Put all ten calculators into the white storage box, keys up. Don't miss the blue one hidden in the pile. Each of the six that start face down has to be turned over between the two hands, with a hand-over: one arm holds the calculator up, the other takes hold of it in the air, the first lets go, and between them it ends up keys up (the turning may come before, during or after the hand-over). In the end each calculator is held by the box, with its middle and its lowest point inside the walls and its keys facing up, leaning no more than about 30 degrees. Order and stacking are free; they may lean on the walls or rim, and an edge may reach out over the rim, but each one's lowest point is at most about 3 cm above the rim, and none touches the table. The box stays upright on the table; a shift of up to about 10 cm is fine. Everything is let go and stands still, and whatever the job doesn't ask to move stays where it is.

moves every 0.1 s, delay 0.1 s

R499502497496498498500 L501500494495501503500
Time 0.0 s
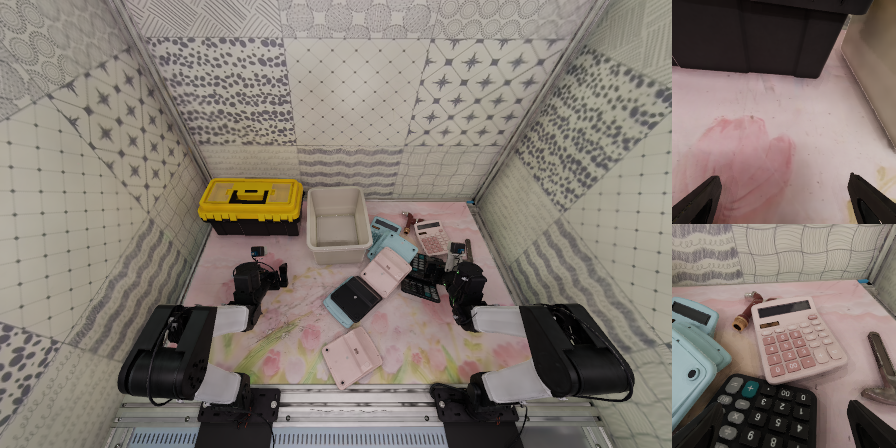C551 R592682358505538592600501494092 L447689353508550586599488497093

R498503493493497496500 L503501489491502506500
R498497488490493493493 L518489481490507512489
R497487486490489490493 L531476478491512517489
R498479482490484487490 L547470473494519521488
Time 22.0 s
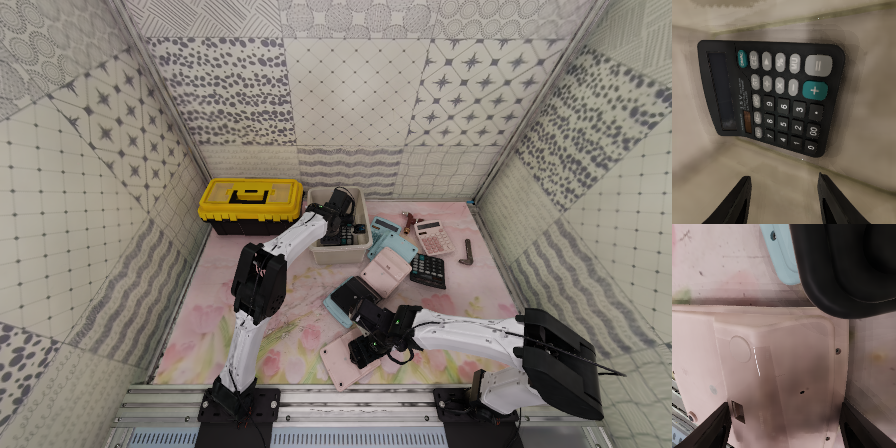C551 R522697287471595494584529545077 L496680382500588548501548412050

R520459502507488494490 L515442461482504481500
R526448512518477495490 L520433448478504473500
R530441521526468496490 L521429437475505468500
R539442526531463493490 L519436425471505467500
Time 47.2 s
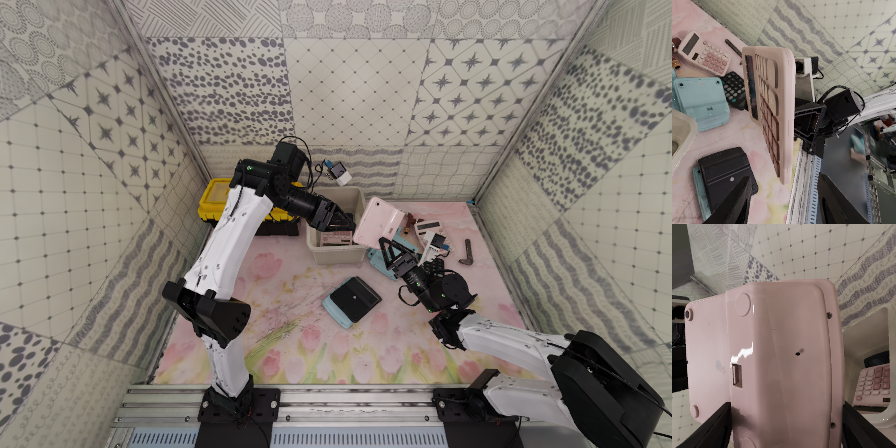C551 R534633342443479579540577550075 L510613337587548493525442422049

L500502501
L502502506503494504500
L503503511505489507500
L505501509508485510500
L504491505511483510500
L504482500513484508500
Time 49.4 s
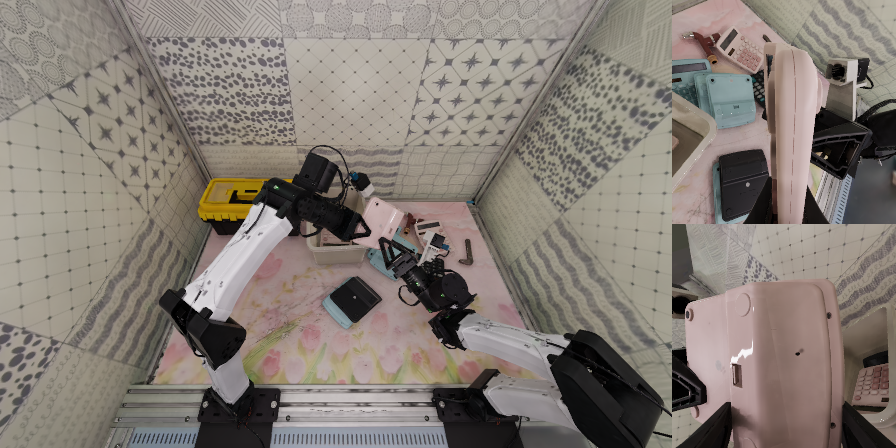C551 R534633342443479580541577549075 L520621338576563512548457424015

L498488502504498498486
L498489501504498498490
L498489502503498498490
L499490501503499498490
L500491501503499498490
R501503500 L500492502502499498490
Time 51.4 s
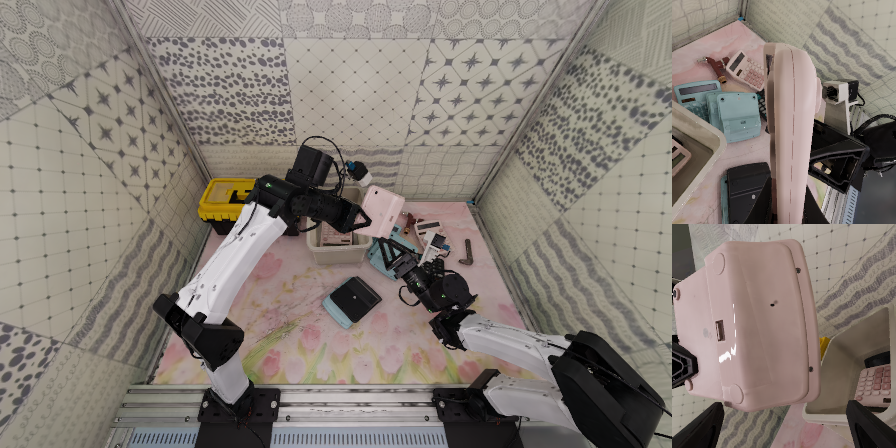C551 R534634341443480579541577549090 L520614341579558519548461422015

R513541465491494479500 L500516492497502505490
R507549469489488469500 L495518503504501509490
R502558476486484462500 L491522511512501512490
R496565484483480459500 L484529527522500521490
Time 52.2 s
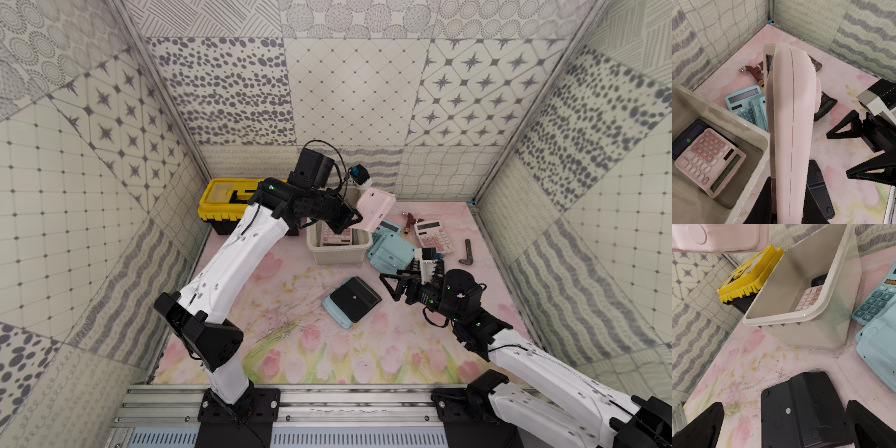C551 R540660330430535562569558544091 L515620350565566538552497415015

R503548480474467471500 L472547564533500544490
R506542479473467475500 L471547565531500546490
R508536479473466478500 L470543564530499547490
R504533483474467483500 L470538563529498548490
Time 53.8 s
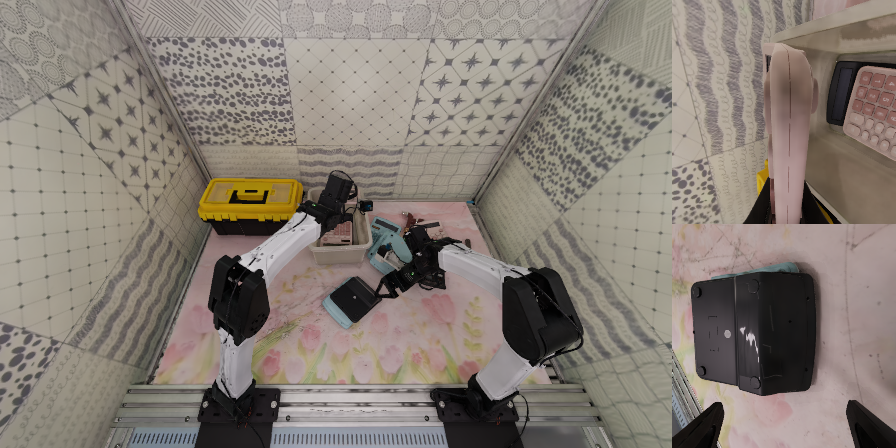C551 R540686330441580491562552558091 L500646390504557582503582443015

R500502498 L494517501497497504490
R500503498 L496511500498498503490
R501502500 L498504499
L499499498
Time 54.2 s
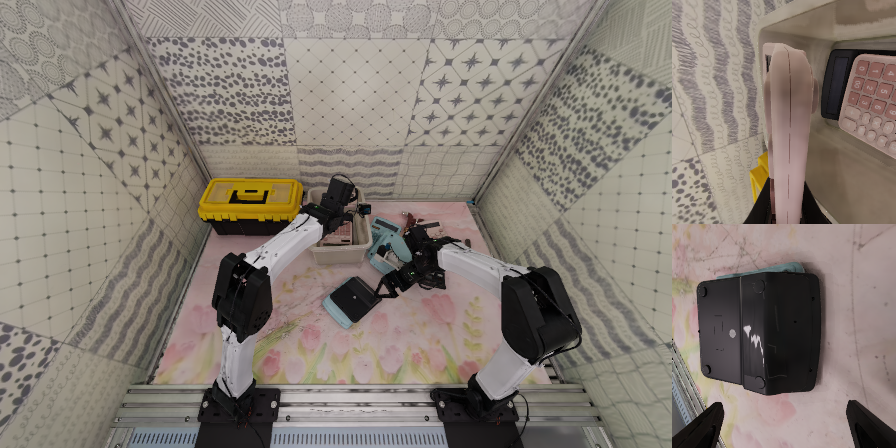C551 R539686329440580489561554558091 L498651391498558581500581442015

L500499498
L500499498
hold
L501498498
L500498499
L500498499
L501498499
L501498499
L501498499
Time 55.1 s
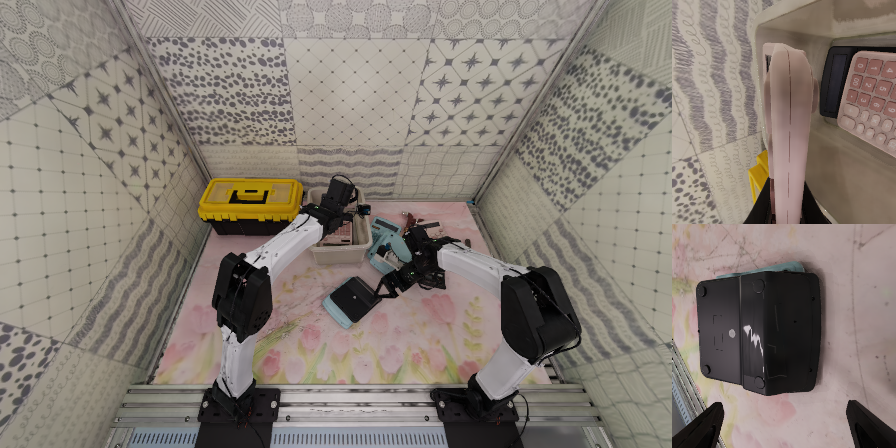C551 R539686329441580489561554558091 L498652391498558581500581442015

L501497500
L501497500
L501497500
L501497500
L501497500
R491504502500502500500 L502503504503501498490
R482508503500504500500 L503508508505501497490
R479512501500503500500 L501523510505501497490
R481515500 L499530512504500498490
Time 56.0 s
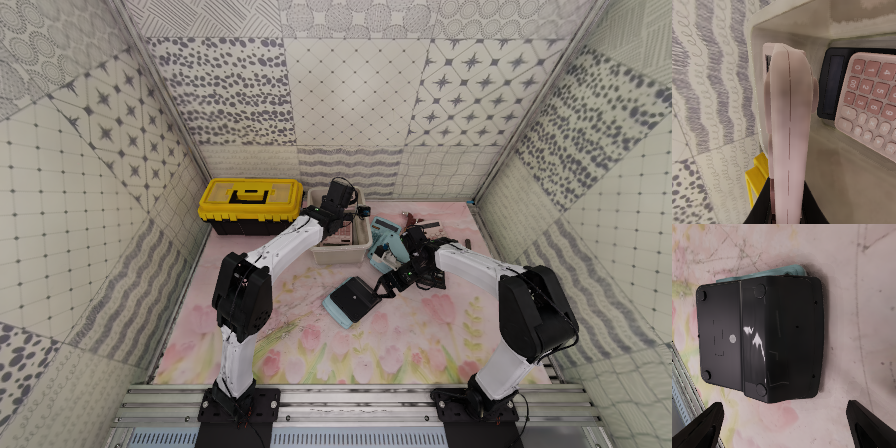C551 R537687329440579489561554558091 L498654391498558581500581442015

R487515500 L499529513504500498490
R492514501 L500527513503500499490
R494511501 L501529511
R495510501 L501531508
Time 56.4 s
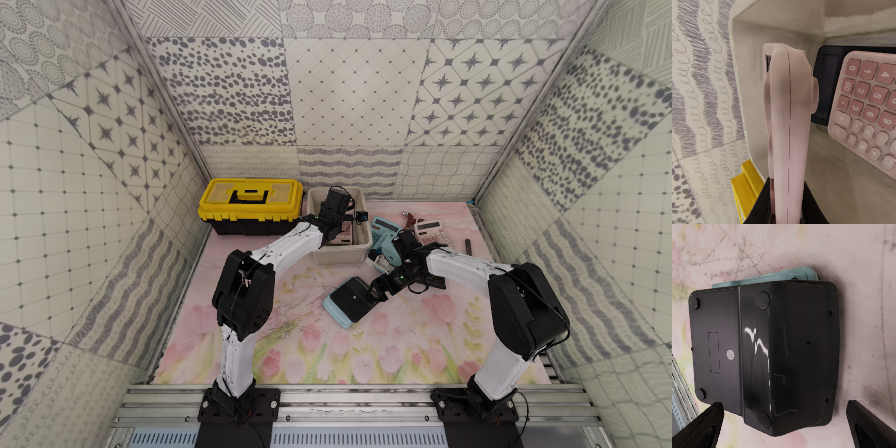C551 R533691329440579488561555557091 L497661393498556583502583444015

R496509501501501499500 L500530506
R497508500 L500525506500500501490
R498507499 L500521505
R499507498500500498500 L500519504499500501490
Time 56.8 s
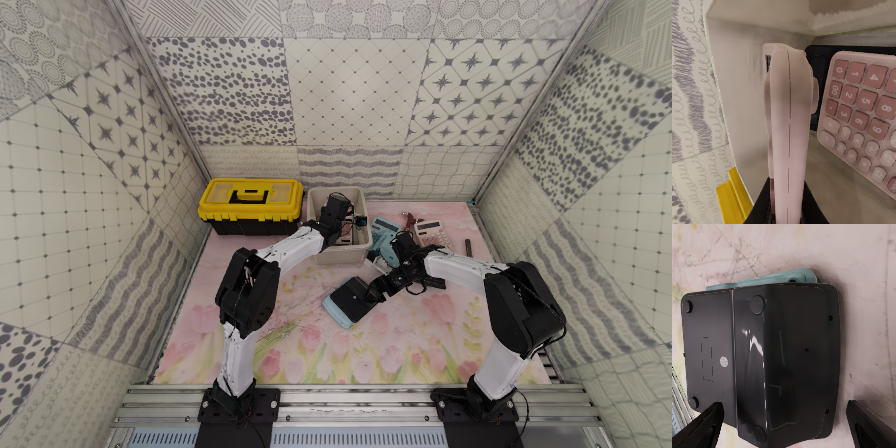C551 R532693329440579489561555557091 L497667393498557582502582444015

R499508498 L499520503
R500508498499501498500 L498522502498500502490
R500508498 L498524502498500502490
R500506498 L498523502498500502490
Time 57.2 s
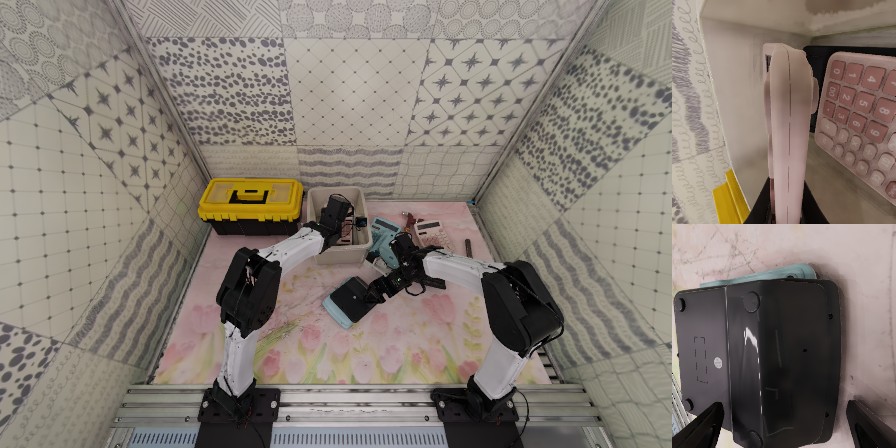C551 R532694328440579488561555557091 L497669393498557582502582443015

R500505498 L498520502
R500505498 L499516503
R500506498 L499514503
R500506498 L499514503
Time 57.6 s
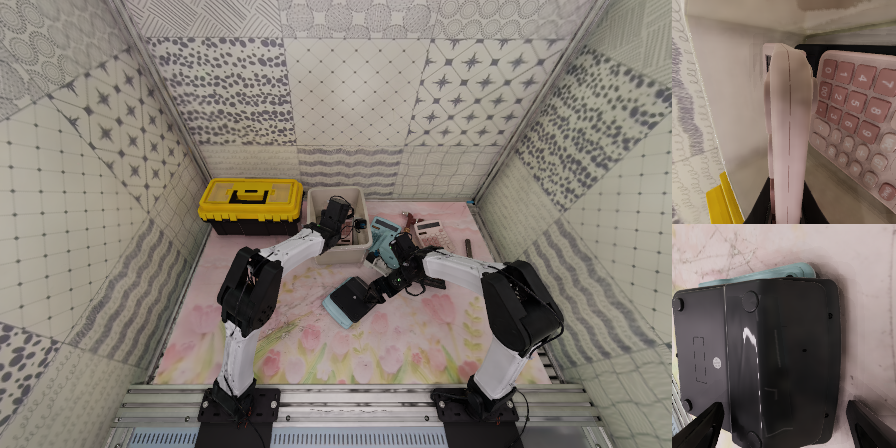C551 R532694328440579488561555557091 L497671393498558582501582442015

R500506498 L499514503
R500506498 L498513502
R500506498 L498509501
R500506498 L499503501
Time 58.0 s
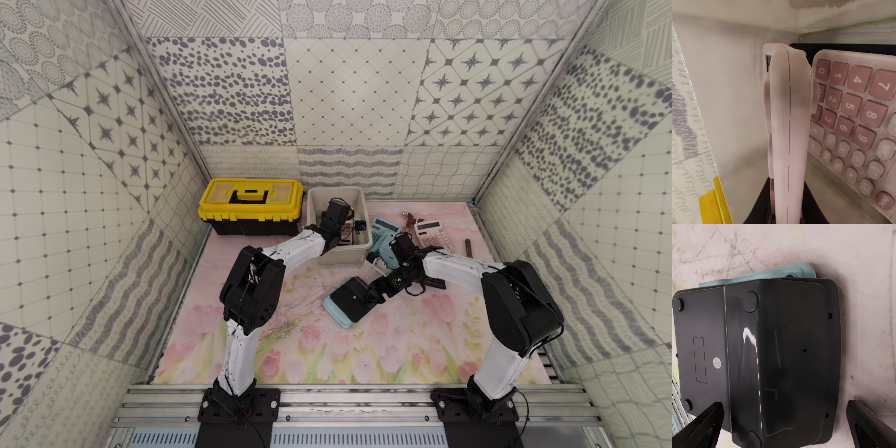C551 R532694328440579488561555557091 L496674393497558581500581442015

R500506498 L500498501
R500506498 L501498501
R500506498
R500506498
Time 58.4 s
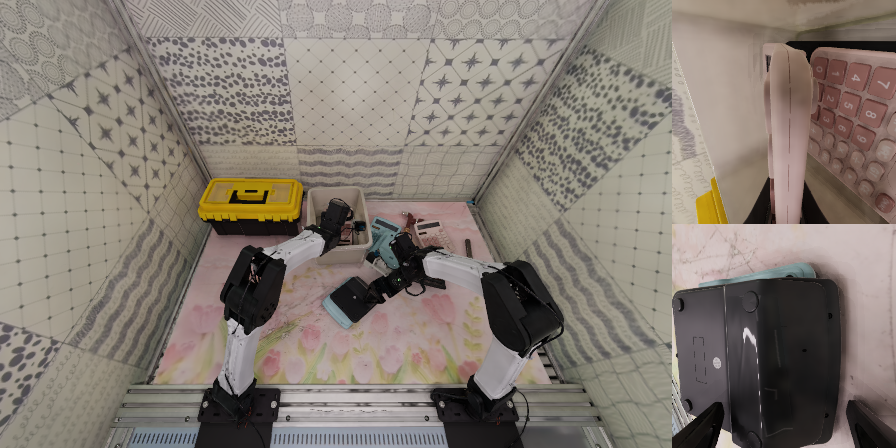C551 R532694328440579488561555557091 L496674393497558581500581442015

R500506498
R498505496 L500499500500500500536
R496504495 L500499500500500500536
R494504493 L500501498498500500526
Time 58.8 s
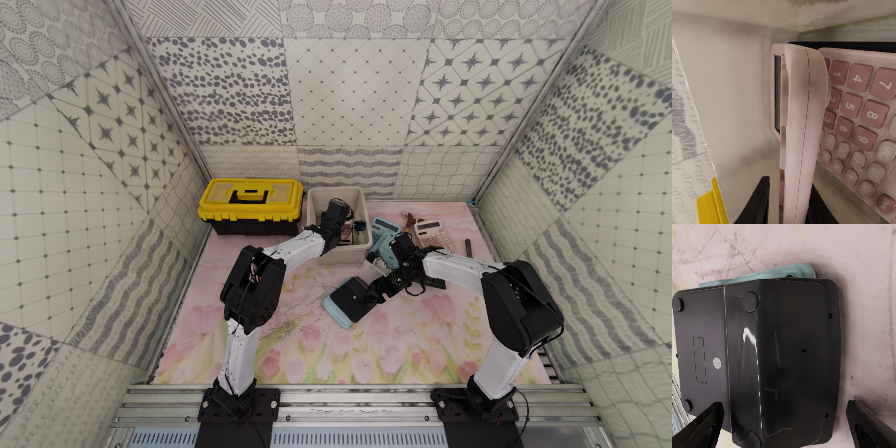C551 R531694328440579488562555557091 L496674394498557582500582443036

R493504492 L499504496497500501500
R497504492 L499511487492500501500
R500505494 L499517478486500501500
R503506495499500498491 L499521473481500501500
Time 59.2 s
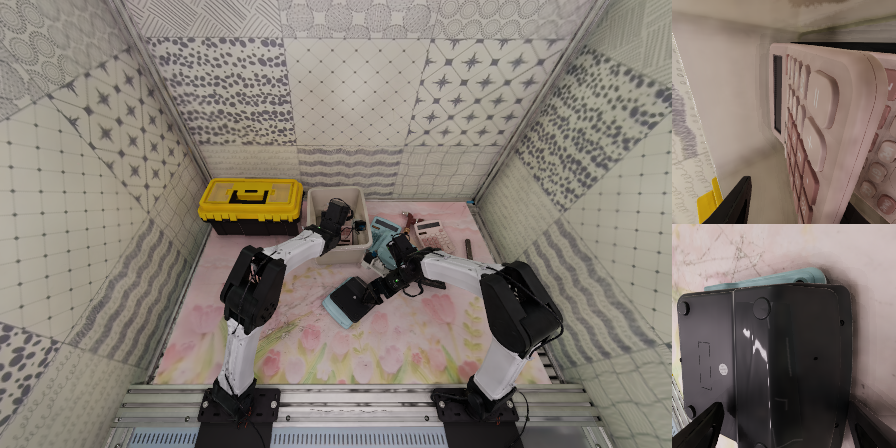C551 R530694328440579489561555558091 L496675393497559581500581441049

R504506496499500498491 L500520470478500501500
R504506497499501498486 L501515474478500500500
R504505499499501498490 L501514477478500500500
R504505498499501498477 L500519478477500500500
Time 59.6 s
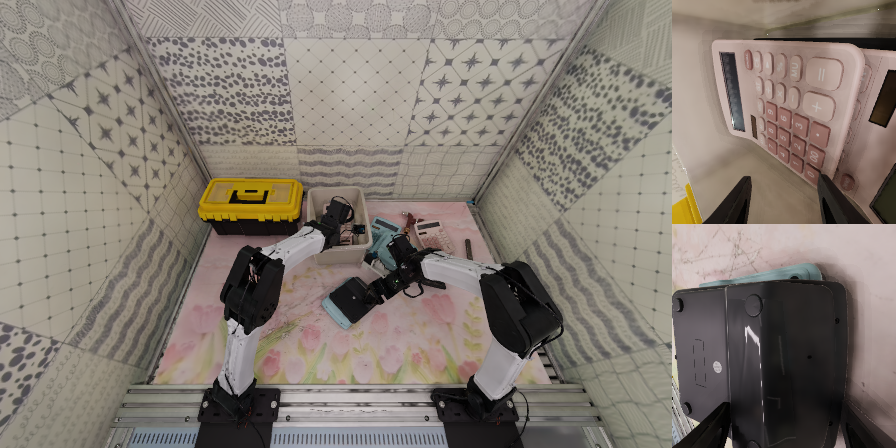C551 R530695328440579489561555557079 L496677389497570572501572430049

R503505499499501498478 L499526476475500501500
R503505498499500498479 L497527477476500502500
R503505498 L495524479477499502500
R503505498 L493512481483499503500
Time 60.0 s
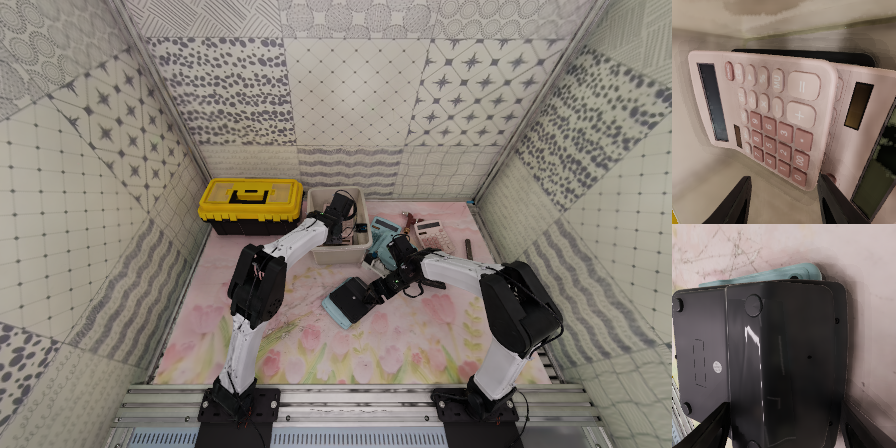C551 R530695327440579489561555557078 L498679387499578562501562422049

R503505498 L493501482487499503500
R503505498 L493492481490499503500
R503505499 L494486483492499502500
R503505499 L495486484493499502500
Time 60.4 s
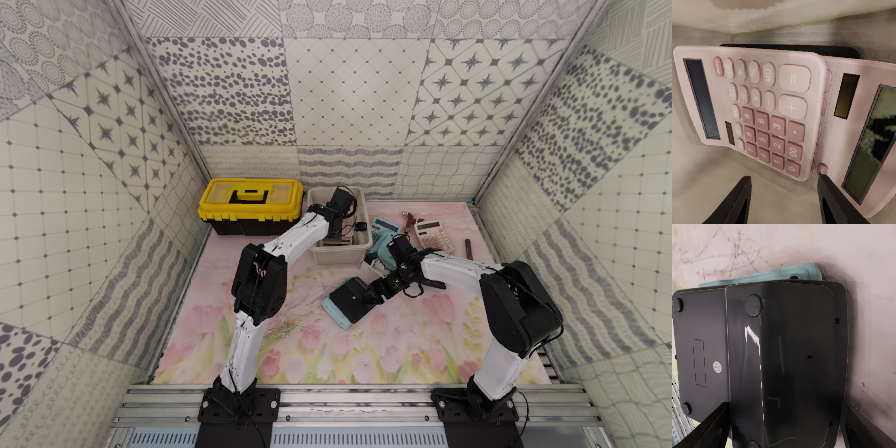C551 R530695328440579489561555557078 L497678385498583555501555417049

R503504499 L496487484493500502500
R502504499 L497488486494500501500
R502504499 L498489488495500501500
R502504499 L498491489496500500500
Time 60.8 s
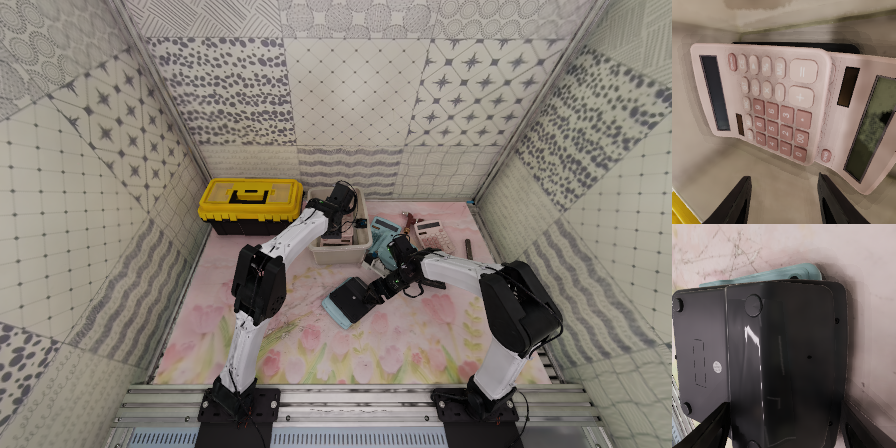C551 R530695328440579488561555557078 L496673385497584554501554416049

R502504499 L499491489496500500500
R502504499 L499491489496500500500
R502504499 L500489490497500500500
R502504499 L500491490497500500500
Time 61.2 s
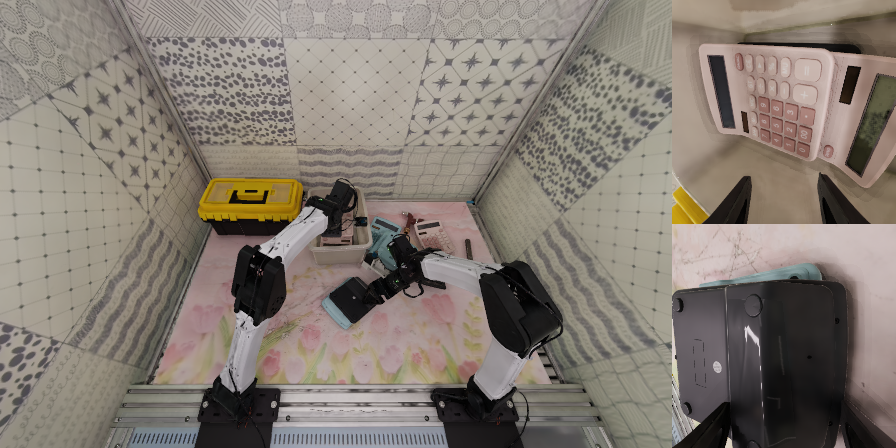C551 R530695328440579488561555557078 L497671385498584554501555416049

R502504499 L499495489496500500500
R502504499 L499497489496500500500
R502504499 L499497489496500500500
R502504499 L499497489496500500500
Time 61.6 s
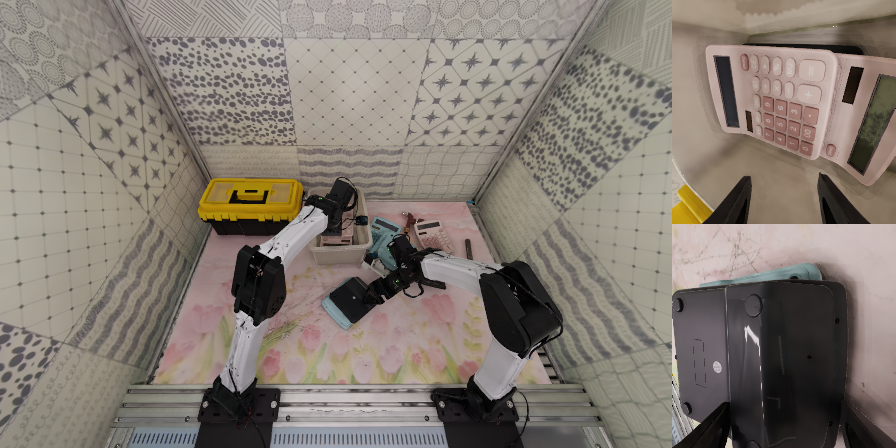C551 R530695328440579488561555557078 L497670385498584555501555416049

R502504499 L499497489496500500500
R502504499 L499496491497500500500
R502504499 L500495493
R502504499 L500494496
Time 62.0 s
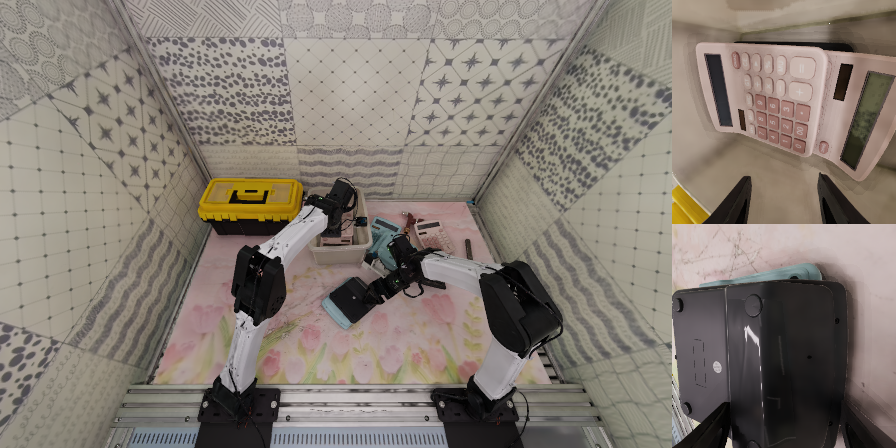C551 R530695328440579488561555557078 L496671384497585552501552415049

R502504499 L500494498
R502504499 L500494499
R502504499 L500495500
R502504499 L500497501
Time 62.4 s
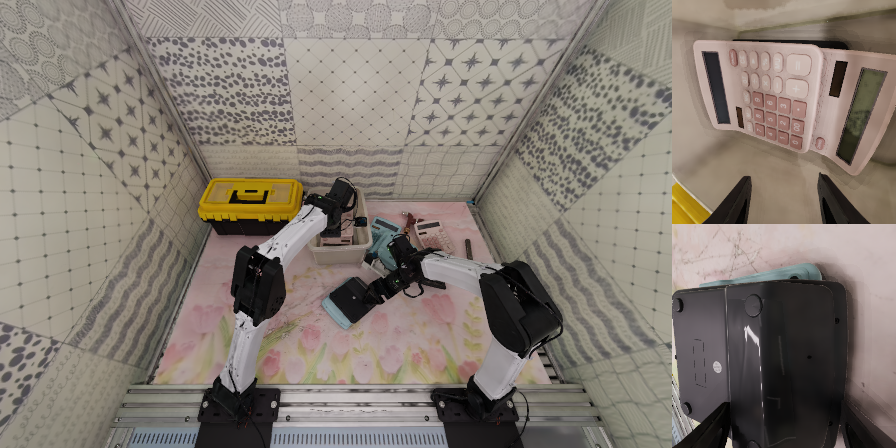C551 R530695328440579488561555557078 L496670383497586551501551414049

R502504499
R502504499 L501502501
R502504499 L501502501
R502504499 L500502501
R502504499 L500502501
R502504499 L500502501
R502504499 L501502501
R502504499 L500502501
R502504499 L500502501
R502504499 L500502501
R502504499 L501502500
R502504499 L501502500
R505495496499500498490 L500495489494500499500
R507486493497500497490 L499488478489501498500
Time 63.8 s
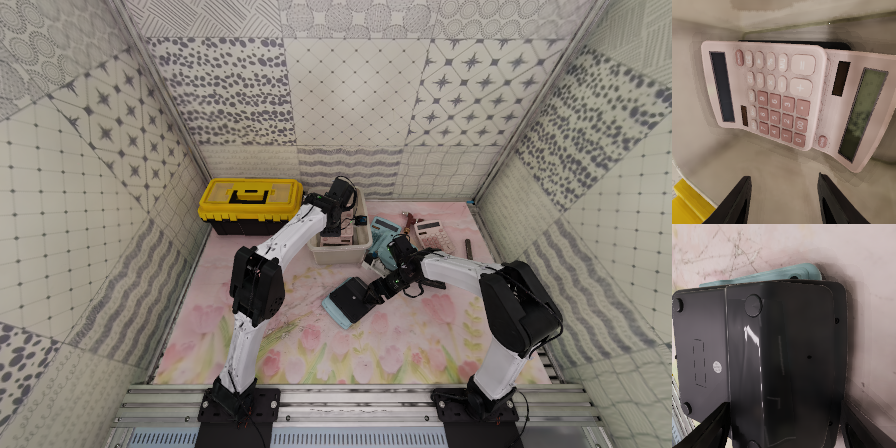C551 R530695328440579488561555557078 L496668383498585552502552415049

R511473495503497496490 L504471458482502490500
R513460497509495496490 L508462440476503483500
R519447503526490495490 L511462421471505478500
R520436511541485497490 L513459409470505474500
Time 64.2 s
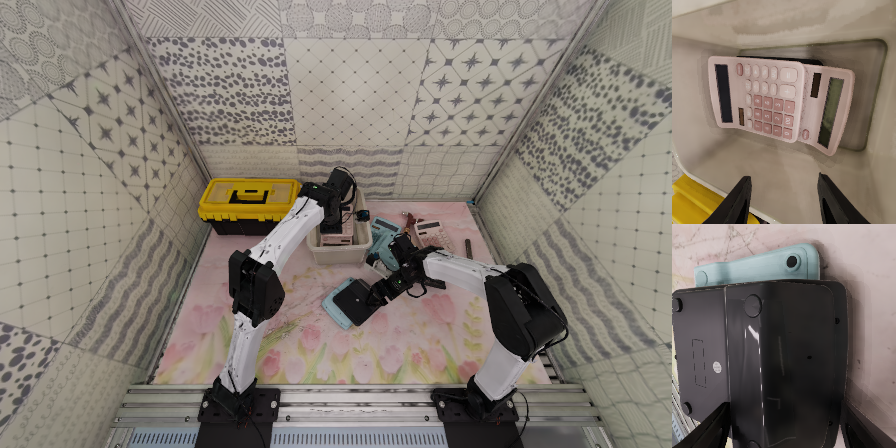C551 R534692325446583487563550559078 L499659375509590542505541409049

R521434515551481497490 L512462399468504475500
R522440515554480495490 L511469396465503477500
R520449517555480492490 L511482401463502481500
R517452519556480491490 L513490407462501483500
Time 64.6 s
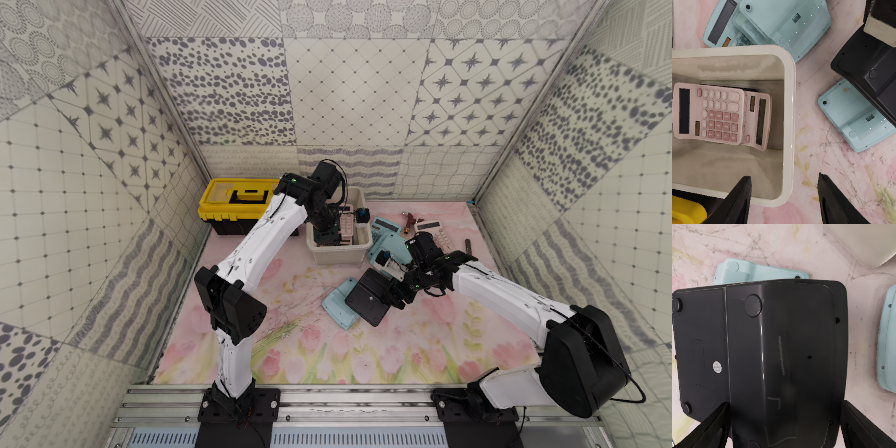C551 R543678326452587514553515584078 L502644350534592519509517402049

R513451521557480489490 L512506429469501489500
R509447522558480488490 L511515449477501494500
R503444521558480487490 L507514470485501497500
R500441521559481486490 L505508483491500498500
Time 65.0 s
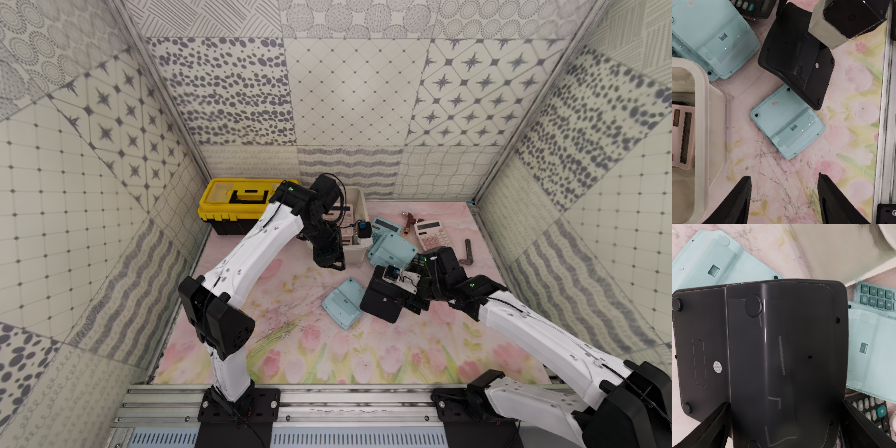C551 R550672327459580544532468589078 L505645331543590495508491401049

R494439520559482484490 L503501491495500498500
R491437519559483483490 L501501492496500499500
R483435519559484483490 L499501492496500499500
R479433518558486483490 L499501492496500500500
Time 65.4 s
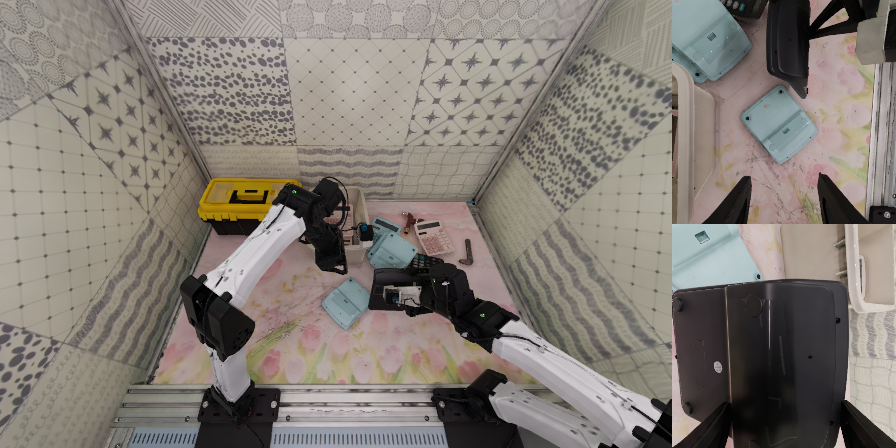C551 R550667328462564567500428569078 L506646329544589493508488401049

R467434516557488483490 L499501492496500500500
R458434514555490483490 L499500494
R453438512550493485490 L499500496
R454442510546496487490 L498500497
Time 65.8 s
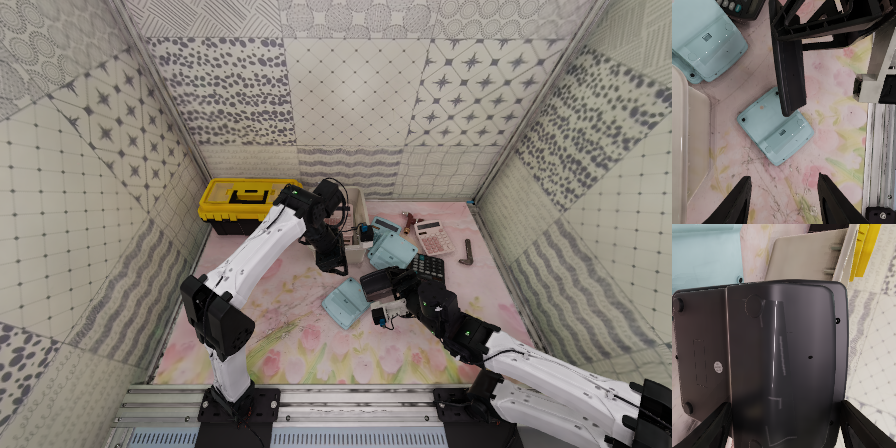C551 R539663329460544580465412531078 L507646328545589491508486401049

R467447508537499494490 L499500497
R478453505528500501490 L499500498
R491453504520502508490
R495455504515502511490
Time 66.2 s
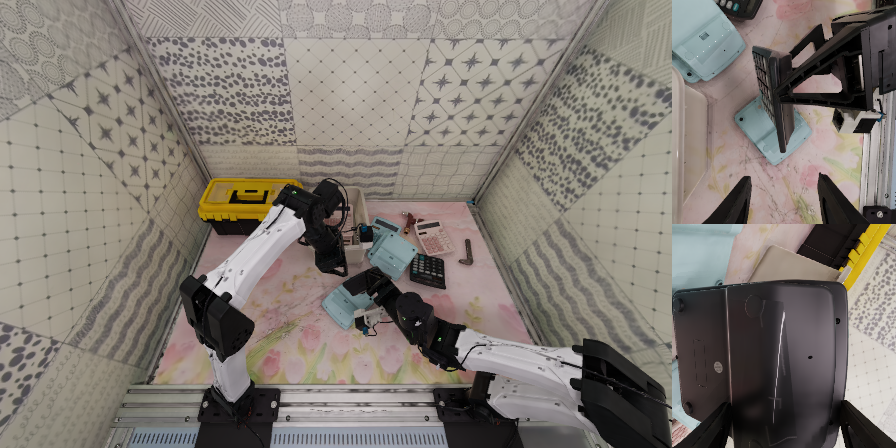C551 R529663329460532586445417506078 L507646328545589490508485401049

R496457503512501513490
R496461502510501513490
R495463502509500513490
R495464501509500513490
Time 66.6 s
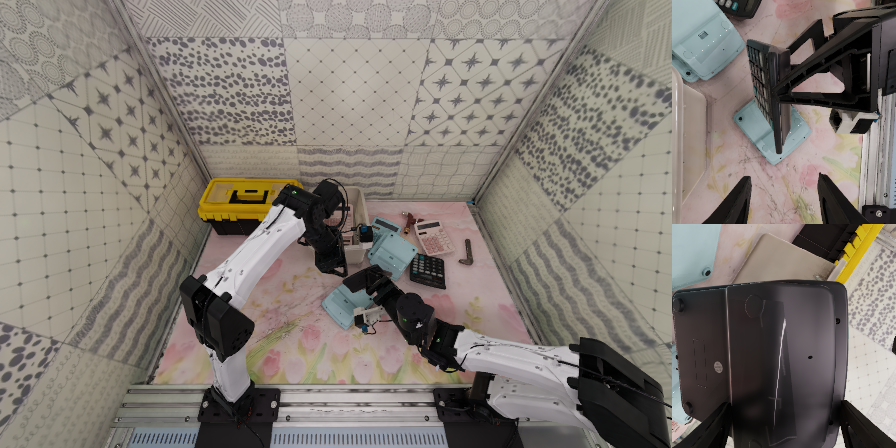C551 R529660330462527588444417501078 L506646328545589490508485402049

R495466501508500513490
R496470501507500511490
R498476501505500509490
R499484501503500506490
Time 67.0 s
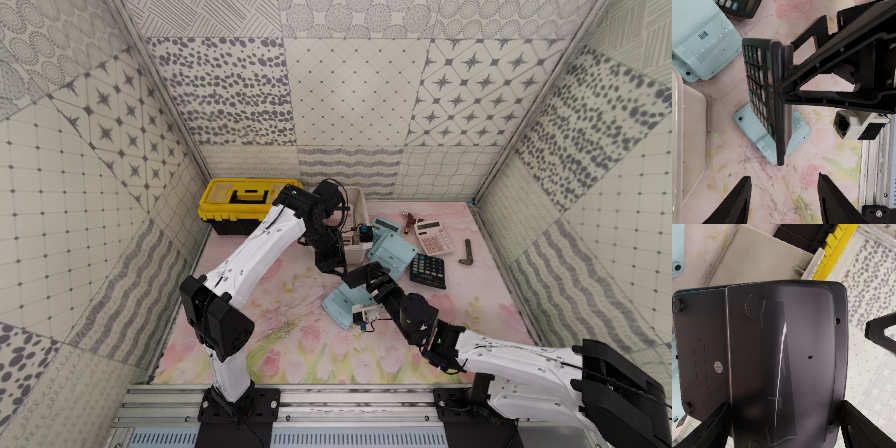C551 R528654330460520590450413497078 L506646328545589490508485402049

R499491501501500503490
R498496501
R498498501
R499499501
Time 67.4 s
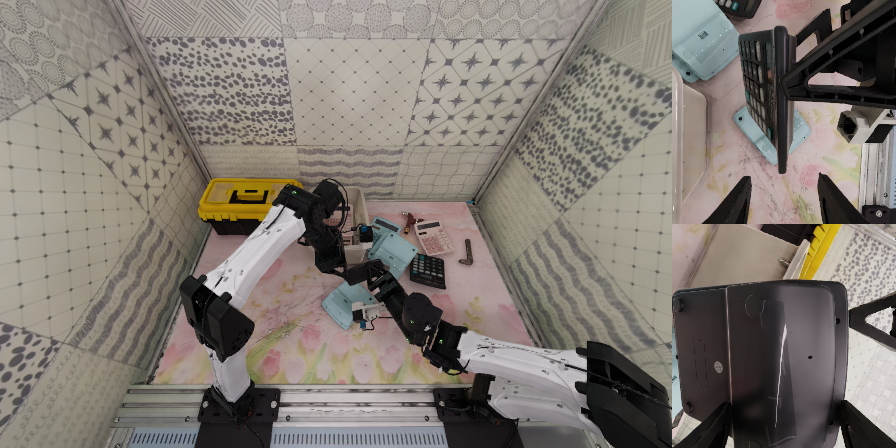C551 R528652330460516590453412495078 L506646328545589490508485402049

hold
R500502500
R500502500
R500502500
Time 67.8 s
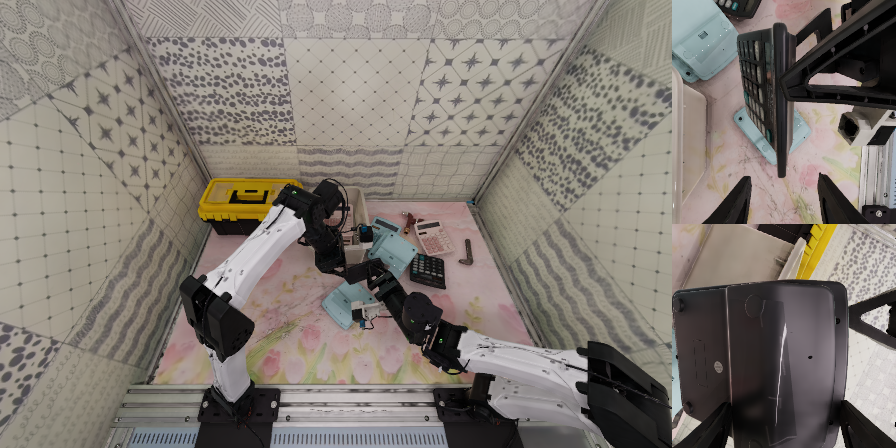C551 R528651331459516590454411495078 L507646327545589490508485402049

R500503500
R500503500
R500502500
hold
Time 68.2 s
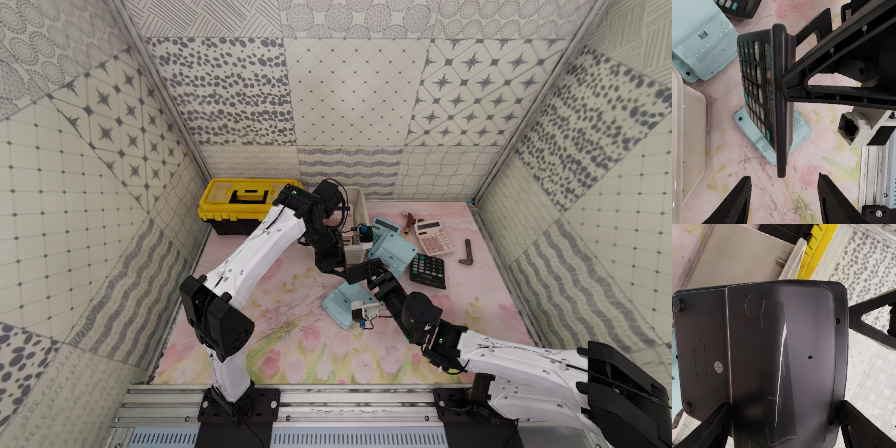C551 R528651331460516590454411495078 L507646327545589490508485402049

hold
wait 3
L507503503500500498500
L514505505499500496500
L513505505499500496500
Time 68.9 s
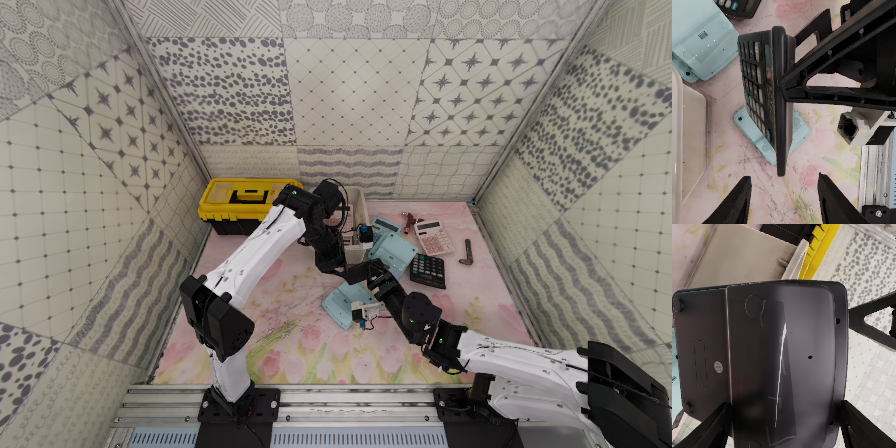C551 R528651331460517590453412495078 L507646327545589490508485402049

L514511504499500497500
L512516504
L512519503
L510514504
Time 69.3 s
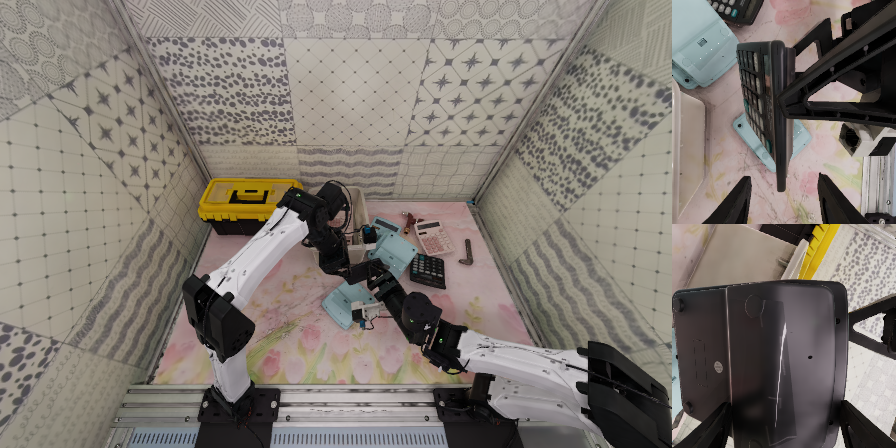C551 R528651331460517590453412495078 L509648327546588490508485401049

L508512503
L507512502
L506513499498500500500
L506511499
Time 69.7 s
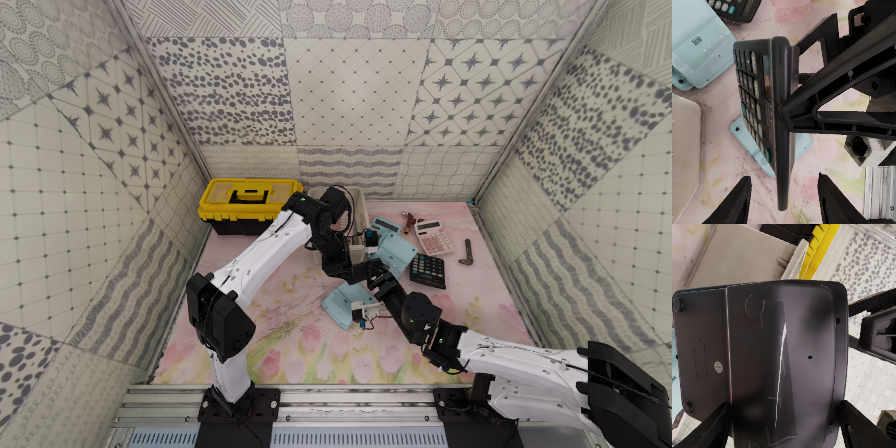C551 R528651331460517590453412495078 L511651327546588489508484402049

L506509499499501499500
L504507500499501499460
L503504501499500499460
L503502501499500499469
